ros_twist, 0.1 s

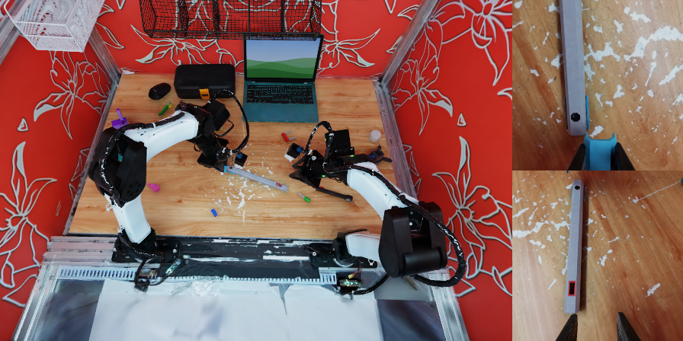R 247 -154 89, 26 66 -71, 94 -35 2, 31. L 273 84 64, -11 -25 -96, -93 37 0, 25. Camera -154 -33 869, 46 0 -89, 2 -100 1

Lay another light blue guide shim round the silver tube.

right_twist: {linear: {x: 0.000, y: 0.000, z: 0.000}, angular: {x: 0.00, y: 0.00, z: 0.00}}
right_gripper: {position: 0.031}
left_twist: {linear: {x: 0.021, y: -0.056, z: 0.006}, angular: {x: 0.01, y: 0.02, z: -0.01}}
left_gripper: {position: 0.021}
